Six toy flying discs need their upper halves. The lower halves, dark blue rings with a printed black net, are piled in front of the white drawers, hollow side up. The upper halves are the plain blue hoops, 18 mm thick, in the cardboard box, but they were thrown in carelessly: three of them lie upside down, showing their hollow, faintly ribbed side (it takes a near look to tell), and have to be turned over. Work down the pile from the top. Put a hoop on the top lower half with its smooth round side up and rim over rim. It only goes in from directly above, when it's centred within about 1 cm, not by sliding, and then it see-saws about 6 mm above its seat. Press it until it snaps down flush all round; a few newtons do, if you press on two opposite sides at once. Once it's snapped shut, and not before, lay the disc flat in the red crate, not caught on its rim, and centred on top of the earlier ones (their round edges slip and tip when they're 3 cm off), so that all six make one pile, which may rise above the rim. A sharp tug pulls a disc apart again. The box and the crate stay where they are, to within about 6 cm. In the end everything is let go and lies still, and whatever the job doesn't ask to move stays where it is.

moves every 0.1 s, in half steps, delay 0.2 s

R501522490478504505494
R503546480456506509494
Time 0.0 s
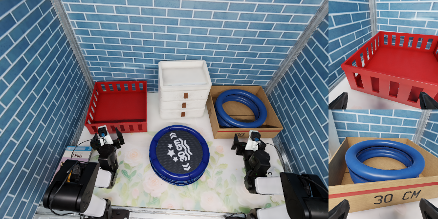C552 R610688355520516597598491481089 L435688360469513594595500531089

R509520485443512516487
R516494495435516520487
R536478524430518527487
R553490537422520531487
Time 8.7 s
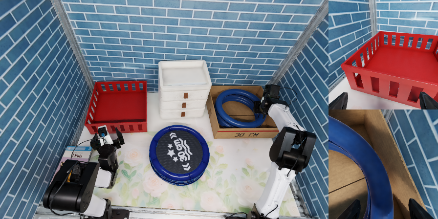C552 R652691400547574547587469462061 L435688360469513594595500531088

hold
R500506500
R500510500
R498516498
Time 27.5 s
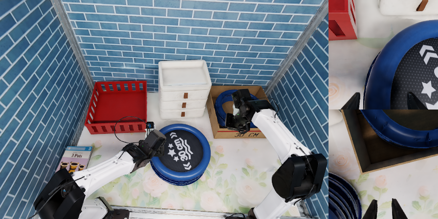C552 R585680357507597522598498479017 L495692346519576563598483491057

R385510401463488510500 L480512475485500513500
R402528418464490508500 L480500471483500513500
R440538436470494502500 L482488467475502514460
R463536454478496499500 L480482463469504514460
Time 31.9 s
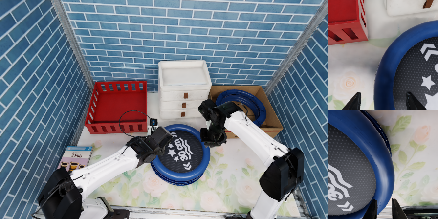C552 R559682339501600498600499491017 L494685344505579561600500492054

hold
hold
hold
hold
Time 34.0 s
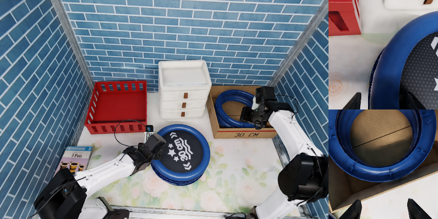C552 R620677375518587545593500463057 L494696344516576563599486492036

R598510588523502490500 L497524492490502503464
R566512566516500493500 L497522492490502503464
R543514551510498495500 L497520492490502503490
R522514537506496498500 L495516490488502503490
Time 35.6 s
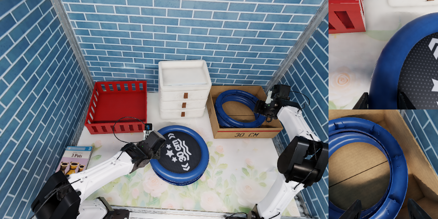C552 R640681390524580555591500460057 L491692342512580558599490493036

L519474511503504492490
L517476511503504492490
L515482511503502492490
L509488507504500494490
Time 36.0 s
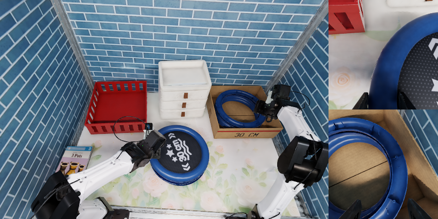C552 R640681390524580555591500460057 L492690343514580558599489492036

L506494506
L506494506
L504494506
L504496504
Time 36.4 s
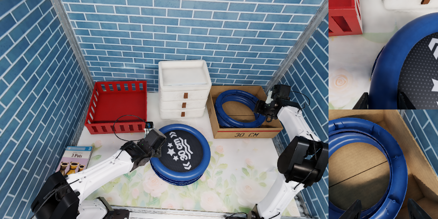C552 R640681390524580555591500460057 L493690343515580558599488491036

L502496502
hold
hold
hold
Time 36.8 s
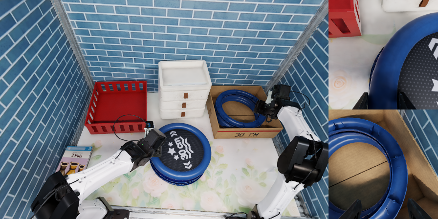C552 R640681390524580555591500460057 L493689344516579559599487491036

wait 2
R506504504500500500506 L496498496498500502490
R514508507502498500506 L493492492496500504490
R531524514504498498500 L481474491494500506490
R543538521506498498500 L467458490492498507490
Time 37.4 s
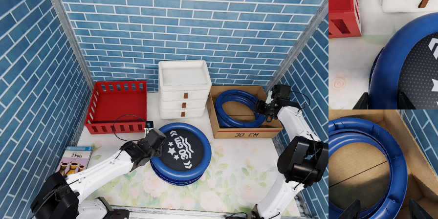C552 R640681390524580555591501459063 L493688344516579559599487491036

R548560529 L441440492492496507490
R544574533 L419432493493494509490
R532574534 L393436495493490509490
R522564537 L377444496491490511490
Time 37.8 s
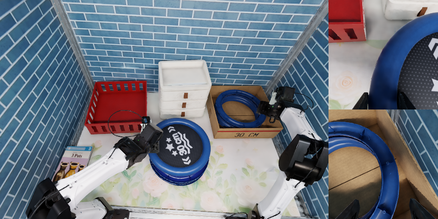C552 R648687392525579556591501458063 L487677345515578561599485495036

R514544535502498498500 L366462499491488511490
R512528535 L364474501491490509490
R512518529 L364482503490490507490
R510518523 L366480509492490505490
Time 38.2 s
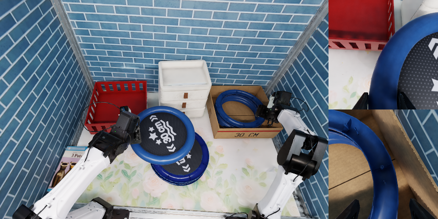C552 R651696396524580555591501459063 L465666348505576564599486509036

R507520518 L378482528494490504490
R507520516 L389484547498488502490
R507516514 L409502578496488502490
R507512512 L423516605496486500490
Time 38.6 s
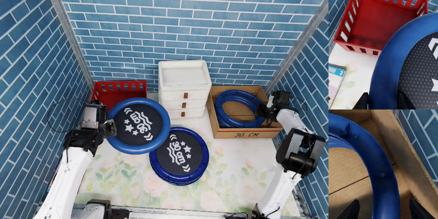C552 R652697397524580555591501459063 L442660351494576565597488523036

R505510510 L436522628498486500490
R505510510 L441522640500484500490
R503510510 L441520644502482500490
R503510508 L437522644502480500490
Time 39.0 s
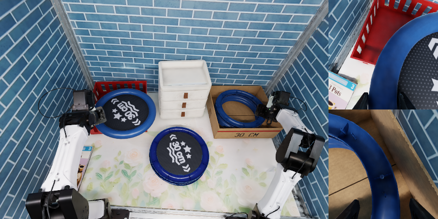C552 R652697398524580555591501459063 L428663370486578561594490533036

R502510506 L439528632502480500490
R500508504 L442538622502480500490
R500504502500500500461 L454554595502484500490
R500502500500500502461 L463566579502486500490
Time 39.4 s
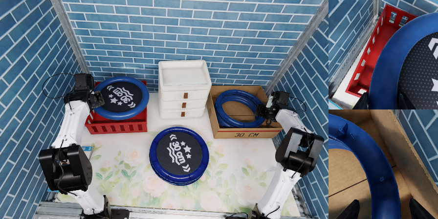C552 R653699399525579556591500459063 L419665392481577561591490541036

R500500500500500502479 L473572552500490500490
R500500500500500502487 L480568537498492500490
R498502498498500502487 L485552523498494498490
R498502498498500502487 L489544513498494498490
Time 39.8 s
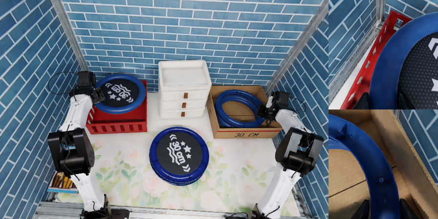C552 R653699399525579556591500459037 L415674402478576561589491544036

R498496496 L490538505496496498490
R498492496 L492538503494496498490
R498482498 L492542499492496497490
R500472500 L492542499492496497490
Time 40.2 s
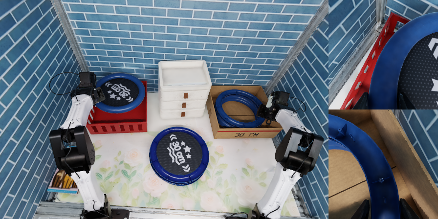C552 R653699399525579556591500459037 L415675404477575562589490545036

R500468502 L494542498492496497490
R500468502 L494540498492496497490
R500482500 L496536498494496498490
R498492496 L498524496
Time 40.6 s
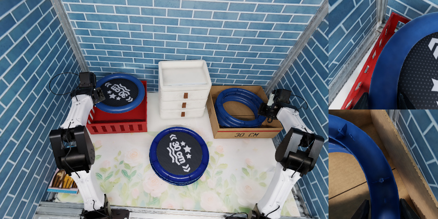C552 R653694400525579556591500459037 L414677404477576561589490546036

R498500494 L498512496
R496500494
R498498496
R498496498
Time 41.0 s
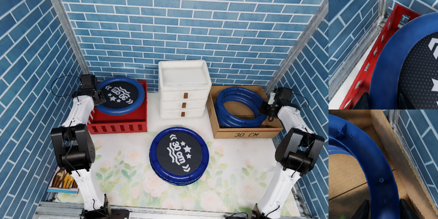C552 R653694400525579556591500459037 L414680403477577559588491547036

R498494498
R498494500
R498494500
R500492502
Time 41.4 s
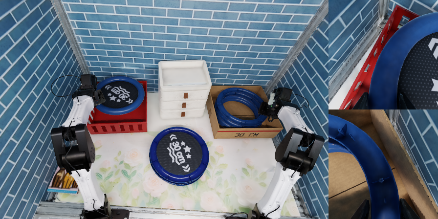C552 R653694399524580555591500459037 L414680403476577559588491547036

R500494502
R500494502
R500496500
hold
hold
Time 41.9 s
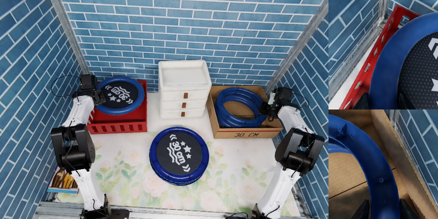C552 R653694400524580555591501460037 L414680403476577559588491547036

R500494498 L500502502502502500490
R498492496 L498506506504502500490
R498482496498500500490 L497526510506502502490
R496470494 L497544514510502501490
R496448496498500500490 L499574514508502501490
R496438498 L499594516508502501490
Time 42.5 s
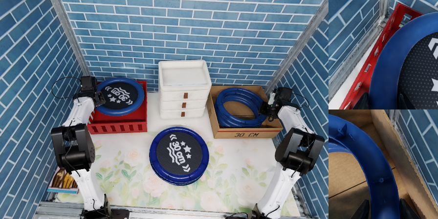C552 R653693399524580555591501460037 L413685403476577560588491547036

R489430493 L499598516506502502490
R485432487498500500490 L499600514504502500490
R476442470498498504490 L499576512
R467440458503498508490 L499552512504502500490
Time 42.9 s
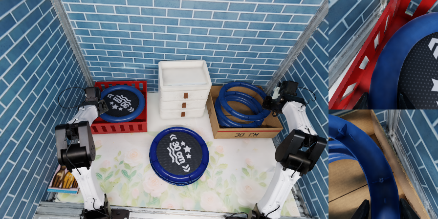C552 R653682401524579556591501460037 L413702402477578558588491547036

R452434441509494513490 L501526514504502500514
R441432426513492521490 L501512512504502500507
R430438414518490529490 L503508508502502500506
R428446413520488537490 L504516498
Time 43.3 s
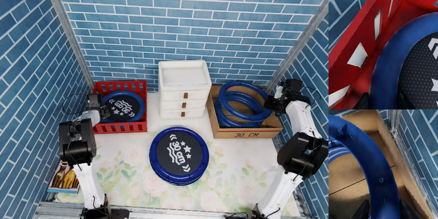C552 R648676392518581556592506462037 L413708403476577560587490547045

R424454411523486543490 L505518490492502499500
R418458415525486544490 L507518486488502499500
R405464424525486546490 L509500479486502497500
R394464435527484548490 L512480475482502497500
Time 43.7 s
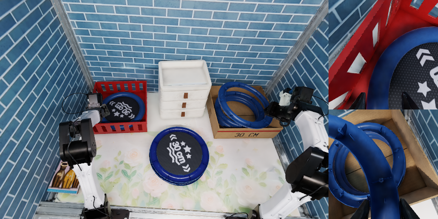C552 R638670376501578563591526467037 L413707404476575561587489547043

R384468449527484550490 L522438474484502493500
R379472460527486550490 L533396478489504491500
R370478472527486550490 L560370466495506480537
R360478479527484550490 L585368452498510468537
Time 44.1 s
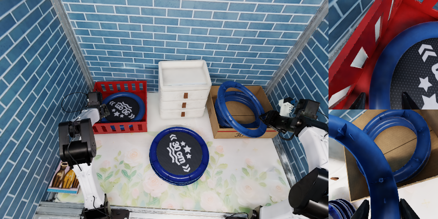C552 R623667365480569570584549475037 L413703402477579557587490549043

R357474483527484550490 L621398424495516452519
R359470485529486550490 L642430401492520442500
R363464485529488548490 L654458380490520435500
R365460485529488548490 L660474367485522431500
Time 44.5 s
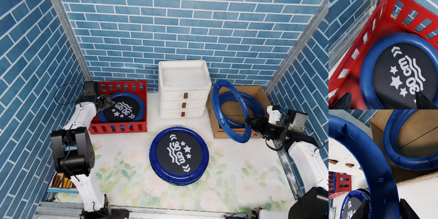C552 R602668360461555574571569487037 L425681397492577563585473544079

R369454487529490548490 L662476367487522427500
R371452486531490548490 L660470369489522427500
R373448484531492548490 L658464369489522427500
R377444484531494546490 L656458374491522426500
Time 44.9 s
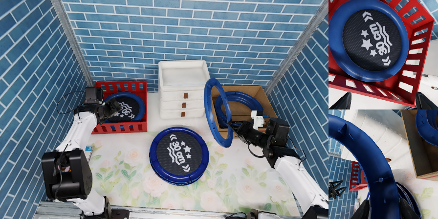C552 R580667356444537574554584499037 L447676378522575562576446538079

R383438484531498546490 L650454378491522422500
R389434483533500548490 L647452382493522422500
R393434483531502548490 L641444391495522420500
R395440485527502548490 L639436395497522420500
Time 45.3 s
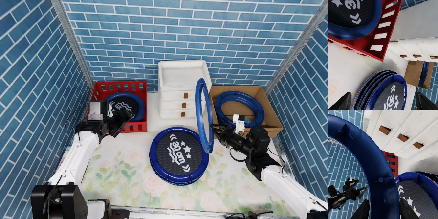C552 R556664351431517570535593511037 L469670360552562558555423532079

R399446485525502546490 L635430395499520420500
R405450482523502545490 L631428395501520420500
R423456483519504539490 L616438402499520428500
R437462484516504533490 L601446415500518436500
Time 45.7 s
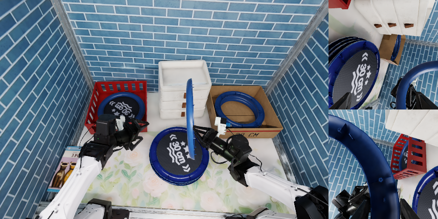C552 R535662347424499565516597519037 L491664342577537552526408528079

R459464493514504525490 L572466437497514456500
R470470496511504519490 L551484453498510472500
R488468501511506513490 L525488476499504486500
R496468502509506511490 L509492491501500492500
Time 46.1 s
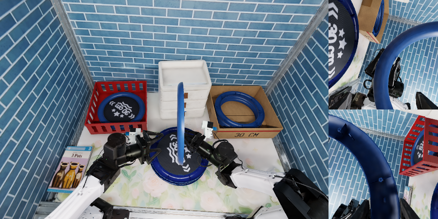C552 R525662344423492563507598521037 L505661330589518542507404528079

R504472504509508509490 L504494498
R504476504507506508490 L504500498
R504480502507506508490 L504504496
R504482502507506508490 L504506494
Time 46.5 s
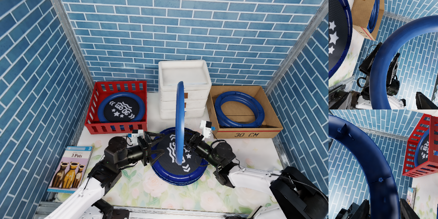C552 R523661344423489563505597523037 L506659329589513543501404528079

R502484500506504506490 L502506494
R502490500 L502504496
hold
L500504500
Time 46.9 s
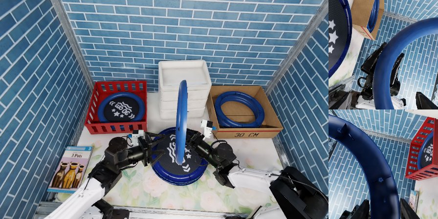C552 R524658344425485564502597525037 L507659328590513542501404528079

L500504500
R498506500 L500504500
R498504500
hold
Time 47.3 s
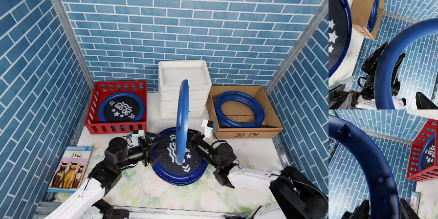C552 R524658345425484564502597526037 L507659328590513542501404528079

hold
hold
hold
hold
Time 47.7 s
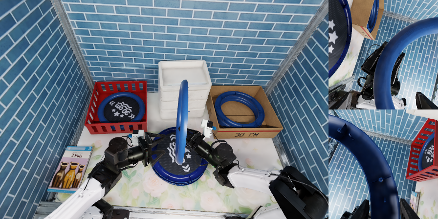C552 R524658345425484564502597526037 L507659328590513542501404527079

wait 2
L506498502
L512496505502498500500
L530494504
L542488503
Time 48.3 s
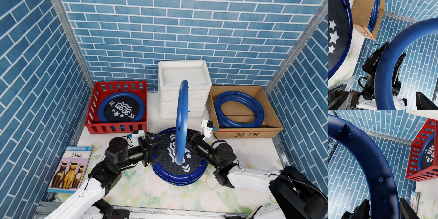C552 R524658345425484564502597526037 L507660328590514542502404528079

L554480502506498496500
L557468506507496491500
L551460509507496489500
L543458509507494489500
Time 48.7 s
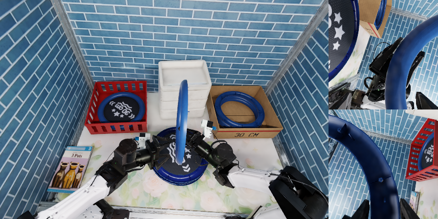C552 R524658345425485565502597525037 L514665326590519539507405530079

L529458510505494488500
L523462509505496490500
L513464509503496490494
L511464507503498490494
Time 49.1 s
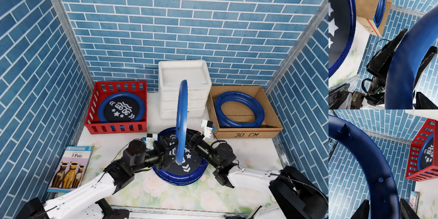C552 R524658345425485565502597525037 L521665325590519539508405529079

L509464507503498490487
L508468505503498490487
L508470503501500492487
L506476504501500492487
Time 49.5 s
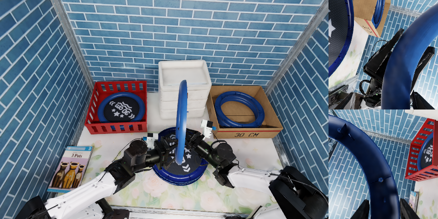C552 R524659345425485564503597525037 L521663326590517540506404528063

L506480502502500494487
L504486500502500496487
L502490500500502498487
L502496500500502498487
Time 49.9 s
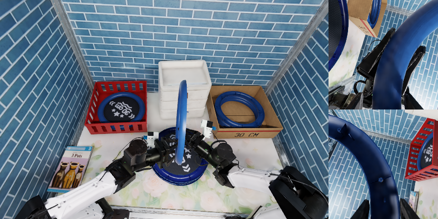C552 R524659345425485564503597525037 L522661326590515541504404528047

L500500500500502500487
L500502500500502500487
L500502498500502500494
L502502498502502502494
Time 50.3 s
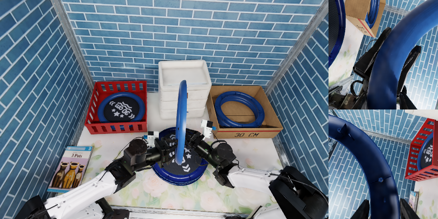C552 R524659345425485564503597525037 L522660326590514541502404528037

L502502498502502502494
R502498500498500502535 L500502498502502502504
R502498500498500502535
R500502498498500500524
